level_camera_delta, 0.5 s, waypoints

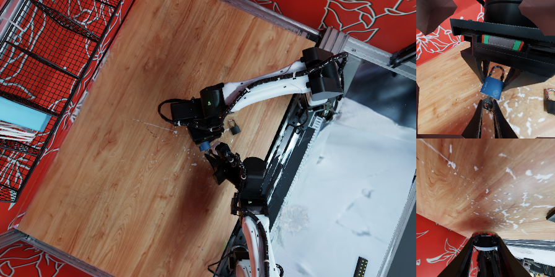R -13 780 51, -9 88 -46, 92 25 31, 37. L 9 775 8, -67 49 55, 72 28 63, 18. Camera 872, 0 100 8, 100 0 0

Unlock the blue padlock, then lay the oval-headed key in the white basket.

R487502528510507504463 L495505489492499499482
